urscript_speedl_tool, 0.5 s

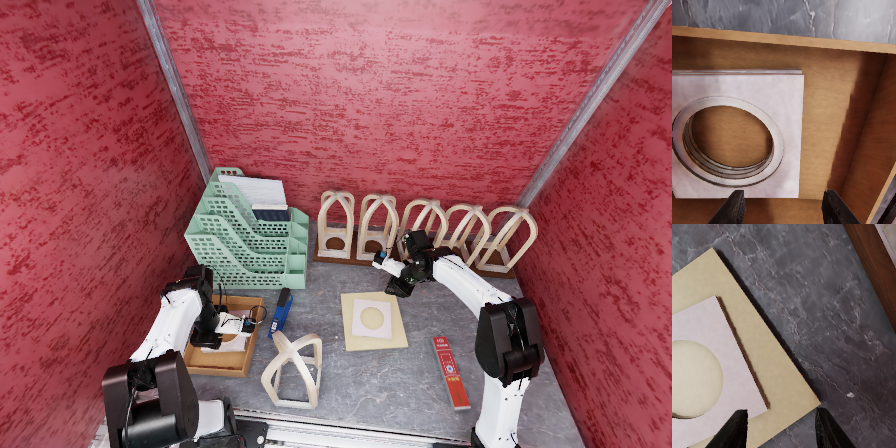R 203 788 484, -38 90 21, 50 1 86, 39. L -303 791 313, 0 100 0, 2 0 -100, 45. Camera 872, 2 72 69, 100 -3 0

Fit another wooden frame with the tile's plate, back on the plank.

speedl(in_tool([-0.010, 0.068, -0.017, -0.34, 0.52, 0.40]), a=5) # right
rq_move(142) # right
speedl(in_tool([0.000, 0.000, 0.000, 0.00, 0.00, 0.00]), a=5) # left
rq_move(125) # left
